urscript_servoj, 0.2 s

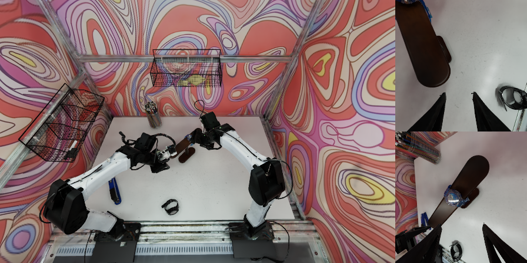R joints 28 100 87 -44 -14 38, 378 -61 190, 35 46 -81, -1 -87 -50, 70. L joints -28 83 60 -40 17 36, 283 99 139, 25 -47 -85, -92 -40 -4, 45. Camera -125 -61 899, 63 0 -78, -1 -100 0
servoj([0.4898, 1.7506, 1.5207, -0.7736, -0.2448, 0.6595]) # right
rq_move(62) # right
servoj([-0.4899, 1.4527, 1.0492, -0.6923, 0.2990, 0.6274]) # left
rq_move(131) # left

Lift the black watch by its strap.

servoj([0.4489, 1.6044, 1.3357, -0.5673, -0.3749, 0.7735]) # right
rq_move(51) # right
servoj([-0.5644, 1.3736, 1.0447, -0.7875, 0.2465, 0.5040]) # left
rq_move(154) # left
